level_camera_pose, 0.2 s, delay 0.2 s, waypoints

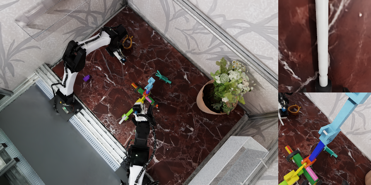R 35 888 121, 16 41 90, 93 -36 0, 36. L -155 1148 519, 0 100 -1, -81 -1 -59, 39. Camera 1166, 0 98 21, 100 0 0
R509722280516541590593464500036 L461787380500600499419499441039

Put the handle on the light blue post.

L462788380501600499420500440040
